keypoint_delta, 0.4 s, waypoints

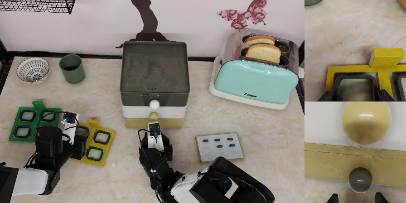R 17 834 399, -11 33 94, 99 -2 12, 43. L -228 841 406, 20 56 80, 97 1 -25, 49. Camera 867, 1 84 54, 100 -2 0

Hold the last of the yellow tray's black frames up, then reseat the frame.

R499498518501498500501498500 L499503500485498506515499498
